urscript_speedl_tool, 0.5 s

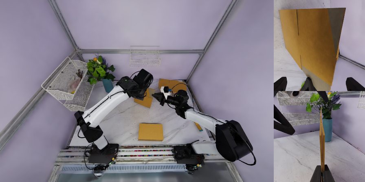R 130 540 403, -91 5 40, 40 -5 91, 1. L 45 477 404, 25 75 61, 29 -66 69, 84. Camera 798, 1 78 63, 100 -1 0

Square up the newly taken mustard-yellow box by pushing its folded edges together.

speedl(in_tool([-0.018, 0.003, -0.002, 0.03, 0.00, -0.01]), a=5) # right
rq_move(255) # right
speedl(in_tool([0.000, -0.018, 0.103, 0.45, 0.00, 0.00]), a=5) # left
rq_move(11) # left
